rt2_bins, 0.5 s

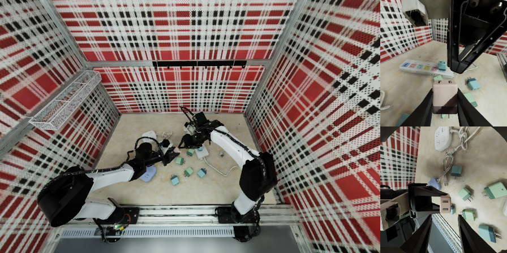R 300 -30 192, -2 69 -73, 32 -69 -65, 49. L 293 15 153, 44 -85 -28, -88 -47 4, 39. Camera -53 -67 796, 64 0 -77, -1 -100 -1

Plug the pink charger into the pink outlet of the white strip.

0 128 128 128 127 128 128 121 128 128 127 128 128 128 255
